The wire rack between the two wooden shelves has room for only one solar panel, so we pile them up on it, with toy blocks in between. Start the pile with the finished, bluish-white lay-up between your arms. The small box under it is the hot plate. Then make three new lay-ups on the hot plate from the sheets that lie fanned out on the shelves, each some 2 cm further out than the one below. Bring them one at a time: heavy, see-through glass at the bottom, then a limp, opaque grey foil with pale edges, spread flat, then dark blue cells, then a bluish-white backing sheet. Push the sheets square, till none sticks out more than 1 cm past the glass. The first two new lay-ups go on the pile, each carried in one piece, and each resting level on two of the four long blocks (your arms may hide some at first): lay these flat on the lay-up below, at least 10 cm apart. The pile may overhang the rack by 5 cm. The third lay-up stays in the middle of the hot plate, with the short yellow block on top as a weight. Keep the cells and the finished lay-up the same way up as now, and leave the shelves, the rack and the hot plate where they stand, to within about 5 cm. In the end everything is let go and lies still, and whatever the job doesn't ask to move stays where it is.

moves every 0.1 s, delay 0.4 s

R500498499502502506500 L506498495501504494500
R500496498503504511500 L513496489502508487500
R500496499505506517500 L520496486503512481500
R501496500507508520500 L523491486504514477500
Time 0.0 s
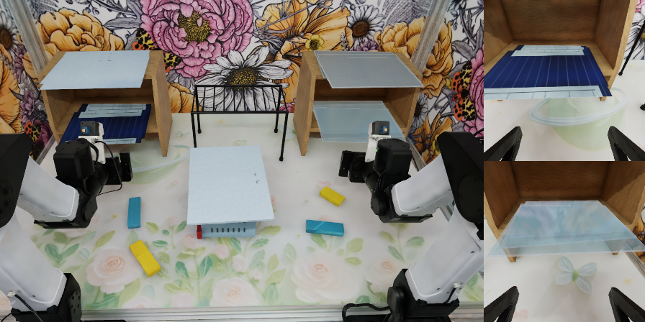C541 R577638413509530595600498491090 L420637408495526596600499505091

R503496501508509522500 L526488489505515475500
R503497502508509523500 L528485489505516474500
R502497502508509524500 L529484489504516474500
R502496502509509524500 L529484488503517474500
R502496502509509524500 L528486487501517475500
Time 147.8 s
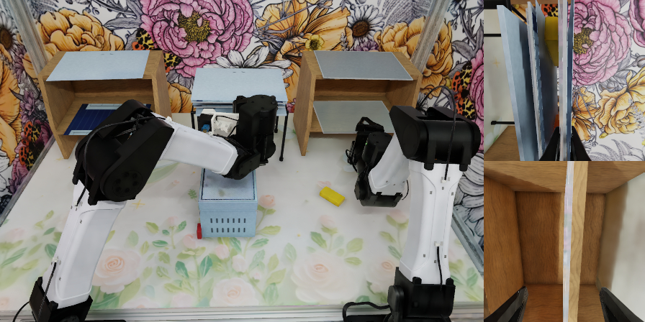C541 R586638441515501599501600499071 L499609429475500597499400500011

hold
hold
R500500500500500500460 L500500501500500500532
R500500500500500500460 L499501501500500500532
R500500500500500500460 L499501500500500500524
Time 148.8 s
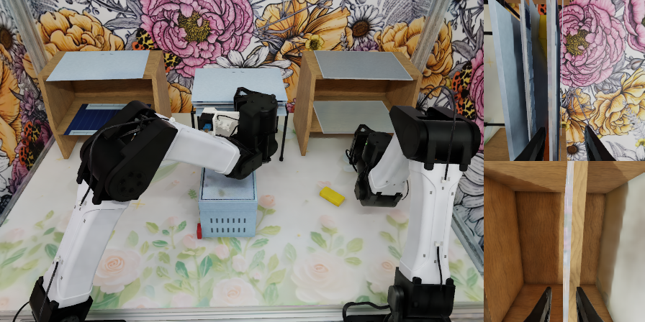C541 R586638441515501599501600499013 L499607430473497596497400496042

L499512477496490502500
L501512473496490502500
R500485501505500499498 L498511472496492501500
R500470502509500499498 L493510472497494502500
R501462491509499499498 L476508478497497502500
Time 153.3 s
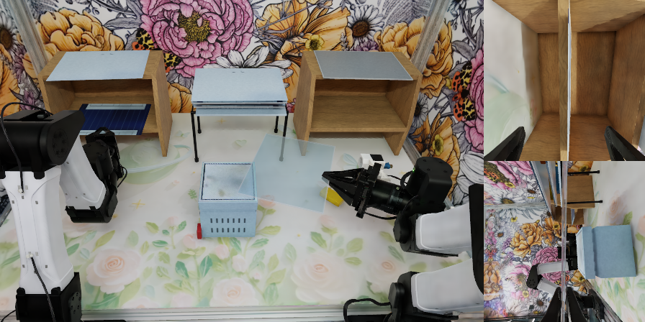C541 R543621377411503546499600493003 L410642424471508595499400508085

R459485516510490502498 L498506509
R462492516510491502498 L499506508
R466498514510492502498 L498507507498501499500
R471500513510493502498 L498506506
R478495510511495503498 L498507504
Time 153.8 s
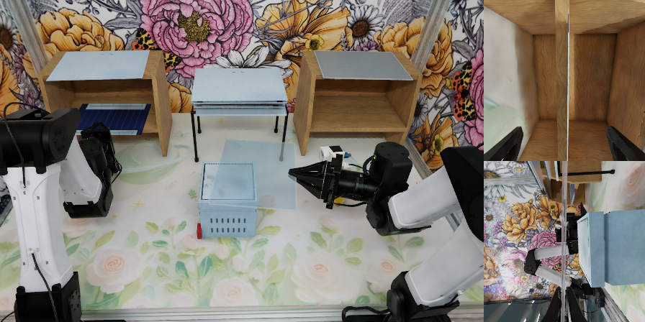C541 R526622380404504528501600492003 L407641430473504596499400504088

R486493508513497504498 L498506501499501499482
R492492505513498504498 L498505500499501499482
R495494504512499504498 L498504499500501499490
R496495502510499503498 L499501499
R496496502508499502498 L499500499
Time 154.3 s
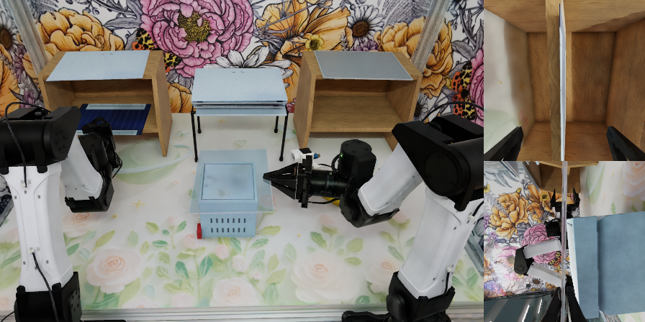C541 R514630384402505518504599489003 L406640433474503596499400502085

R496497501506499502498 L499499499
R496499501505499502498 L499498499502501499500
R496502501504499502498 L499498500
R496502501503499501498 L499497500
R496501500 L499498499
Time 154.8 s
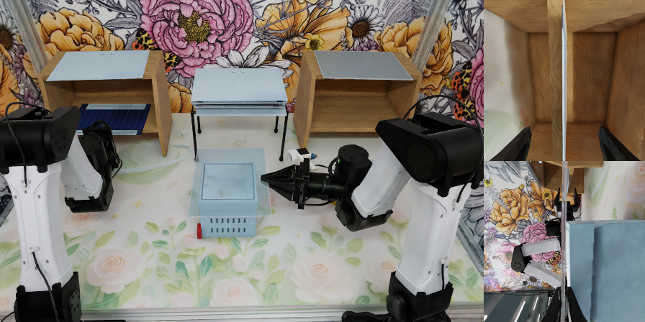C541 R513632384402502518502600496003 L406640433474503596499400503071

R497500500
R497500500
R496500499
R496500499
R497500500
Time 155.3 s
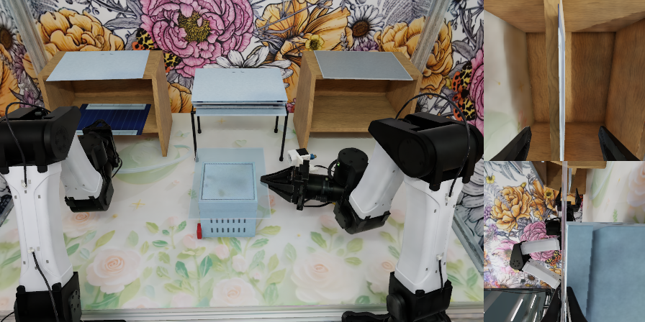C541 R513633385402501517501600500003 L406639433474502596499400502071

R497500499 L500502499
R497500499 L500503499
R498499499 L500503499
L500503499
L500503499
L500503499
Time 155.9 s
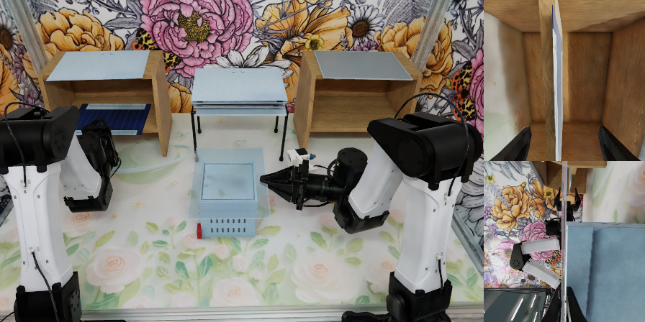C541 R513633385401500517500600500003 L406638433475500597499400500071

L500503499
L500502499
hold
hold
hold
hold
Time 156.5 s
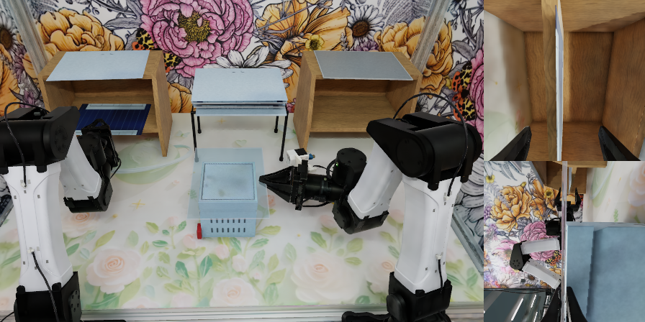C541 R512633385401500517500600500003 L406639433475501597498400500071

R500500501500500500540
R501501501500500500540
R501501501500501500526
R502502500
R516501498
R531500496
R539496504499509499500
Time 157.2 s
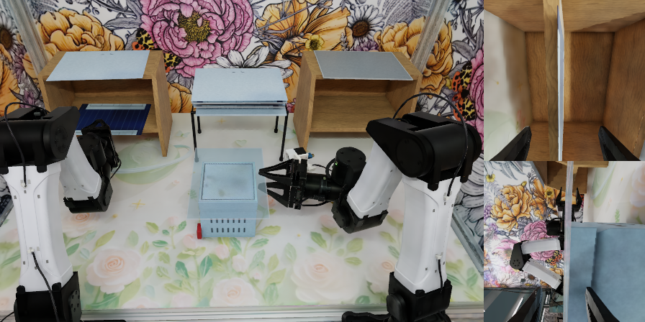C541 R512632385401500517500600500042 L406639433475501597498400501071

R543490514500516499500
R529490512500514499500
R528493518499517499508
R530499524496522499508
R537498531495527499508
R539495534496529499500
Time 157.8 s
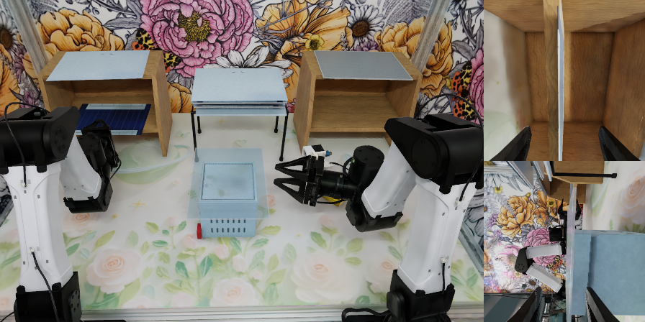C541 R521631387403500524500600501042 L406639433475501597498400501071

R541495535496530499507
R542496535496531499505
R533500526496523499500
R534497527497524499505
R537494530498525499505
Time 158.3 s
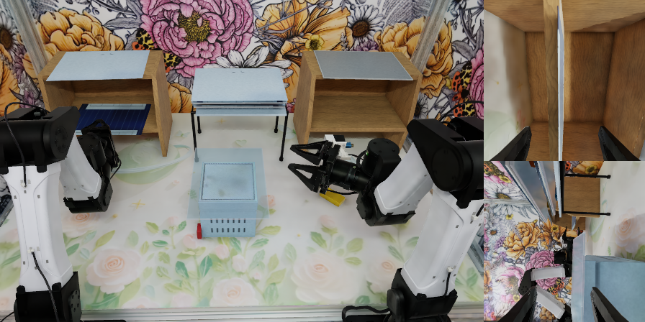C541 R531624397412500547501600502054 L406639433475501597498400501071

R543489535499529499507
R546487537499531499500
R548488537498532499506
R549489536498532499500
R550490535497532499507
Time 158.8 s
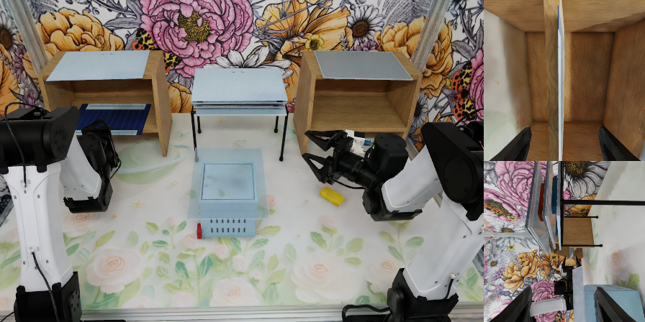C541 R539623405426502567502600498062 L406639433475501597498400501071

R551490534497532499505
R551489532497532499507
R551488531497532499505
R551489530497533500507
R551492529496533500500
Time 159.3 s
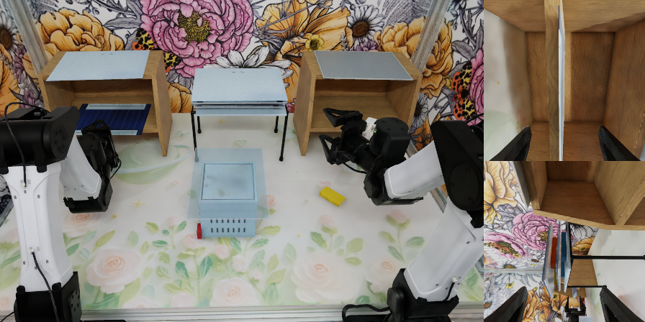C541 R553617420455503589502600498073 L406639433475501597498400501071

R552496529495533500506
R551501528494532501500
R546505529493528501500
R541507528494523501500
R533510523495518501500
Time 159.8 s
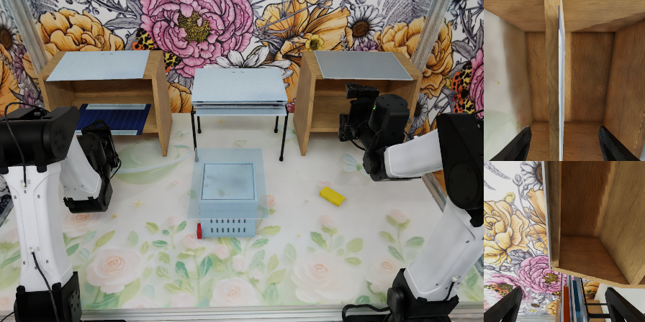C541 R566608431485502599503600498082 L406639433475501597498400501071

R526512518495512501500
R521513516496508502500
R517507515498505502500
R516502514500504501500
R515495508502504501484
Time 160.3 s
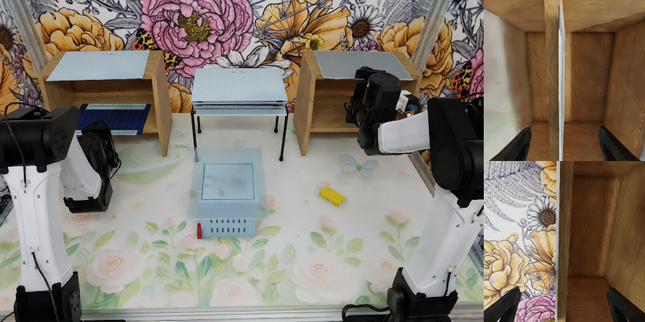C541 R578605444515504599502600495086 L406639433475501597498400501071

R514488504505504501484
R513492501504503501491
R513495501503503501500
R512497501502503501500
R512498501502503501500
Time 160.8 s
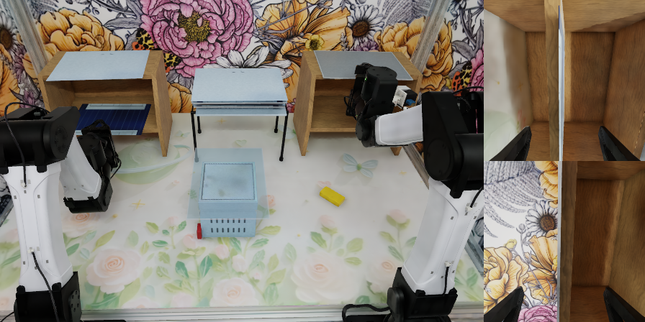C541 R579604449517504598501600496075 L406639433475501597498400501071

R512498501502503501500
R512498501501503501500
R510499501501503501500
R506501501
R502503500
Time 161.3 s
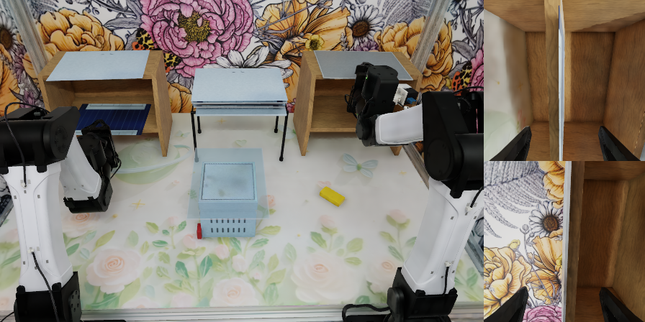C541 R580602450517502598501600498071 L406639433475501597498400501071

R501504500
R501503500
hold
hold
hold
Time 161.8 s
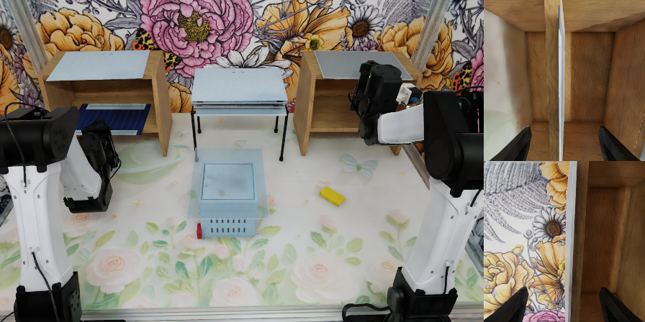C541 R582601450520501598500600499071 L406639433475501597498400501071

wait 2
R499500500500499500460
R498500500500499500460
R498500500500499500460
R498500500500499500469
R498500500500499500478
hold
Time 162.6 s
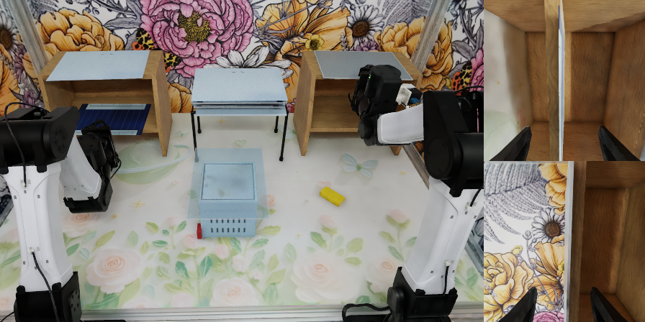C541 R582602450520501598500600499042 L406639433475501597498400501071

hold
hold
hold
hold
R499488491
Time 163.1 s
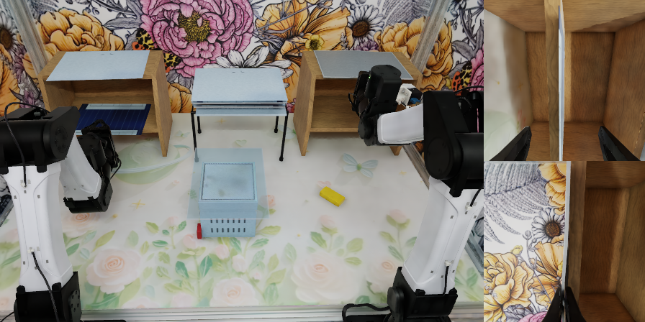C541 R583602450520501598500600499002 L406639433475501597498400501071

R498476481
R498459467
R497443455
R496440449501495500499
R494450448499490500499
R486474453496482499499
R480493459493477499499
R470508464492473499499
R462513466492470499499
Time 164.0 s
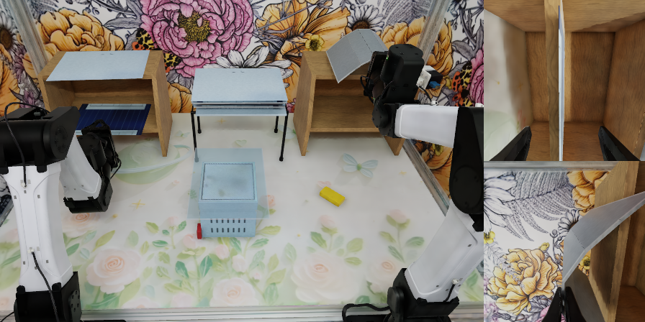C541 R583581437518495598500600505002 L406639433475501597498400501071

R456514465494469499499
R455511464495469499500
R465508472496477499500
R465507472497478499500
R464508470498477499500
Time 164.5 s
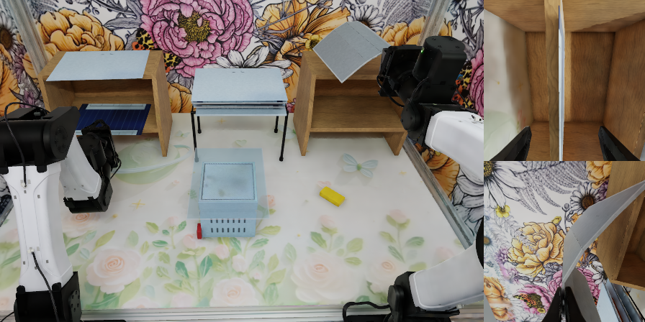C541 R577574422493497600500600503002 L406639433475501597498400501071

R470509473498481499500
R468506470499479499500
R466504467499477499500
R472505472499481499500
R470504469500479499500
